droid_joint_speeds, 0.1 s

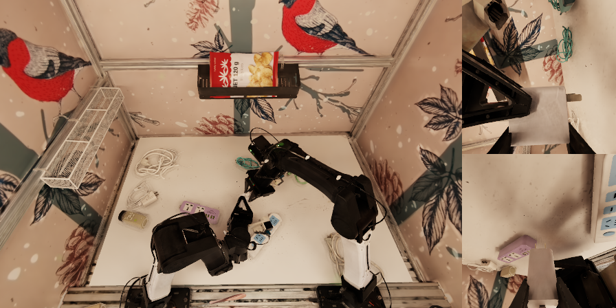R joints 36 117 104 -68 -25 100, 304 3 142, -14 43 -89, -89 -45 -7, 27. L joints -65 112 29 80 -60 100, 283 36 129, 100 -8 -5, -3 23 -97, 49. Camera -119 68 882, 64 0 -77, -1 -100 -1

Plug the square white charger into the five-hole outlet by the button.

[0.00, 0.00, -0.04, 0.04, 0.01, 0.00, 1.00, 0.03, 0.07, -0.06, 0.34, 0.11, 0.18, 0.28]
